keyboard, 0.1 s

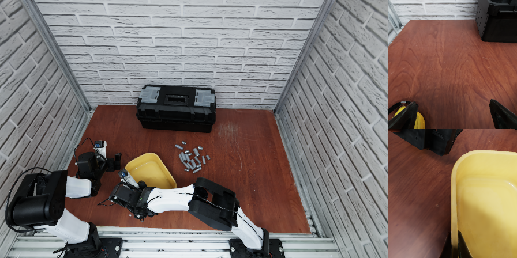R -241 826 339, -36 70 62, 82 -8 57, 5. L -386 817 498, 1 47 88, 100 -1 -1, 93. Camera 885, 1 78 63, 100 -2 0

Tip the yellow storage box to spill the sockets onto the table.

R> x5
